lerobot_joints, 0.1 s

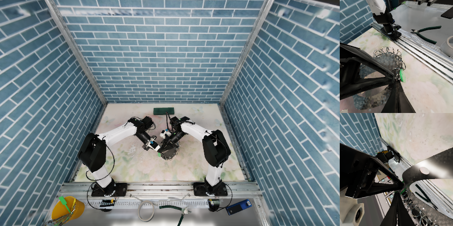R joints 32 105 77 -69 -64 14, 185 -9 170, -53 73 -43, -7 -54 -84, 1. L joints -34 102 75 -63 54 102, 185 13 154, -45 -66 -60, -73 66 -18, 1. Camera -131 -50 894, 65 -1 -76, -1 -100 1
{"right_j1.pos": 32.1, "right_j2.pos": 105.0, "right_j3.pos": 77.2, "right_j4.pos": -69.3, "right_j5.pos": -63.7, "right_j6.pos": 13.8, "right_grip.pos": 1, "left_j1.pos": -34.2, "left_j2.pos": 101.5, "left_j3.pos": 75.2, "left_j4.pos": -63.1, "left_j5.pos": 53.8, "left_j6.pos": 101.8, "left_grip.pos": 1}

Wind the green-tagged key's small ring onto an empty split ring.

{"right_j1.pos": 32.5, "right_j2.pos": 97.8, "right_j3.pos": 69.7, "right_j4.pos": -56.9, "right_j5.pos": -61.4, "right_j6.pos": 25.3, "right_grip.pos": 0, "left_j1.pos": -34.3, "left_j2.pos": 101.5, "left_j3.pos": 75.2, "left_j4.pos": -63.0, "left_j5.pos": 53.9, "left_j6.pos": 101.8, "left_grip.pos": 0}
